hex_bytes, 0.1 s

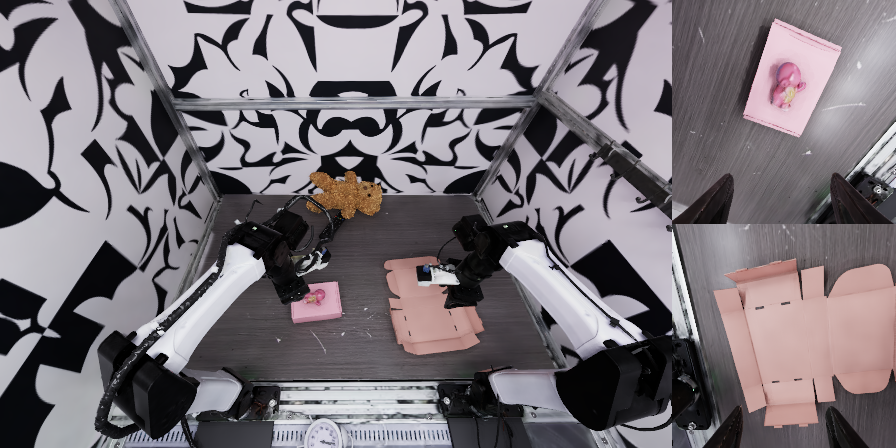R 292 634 270, -19 98 -6, 8 8 99, 60. L -106 615 284, 11 99 10, 48 4 -88, 71. Camera 802, 0 78 62, 100 0 0

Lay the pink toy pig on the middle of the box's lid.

8008008008008008005D680880080A7F87F88053E4
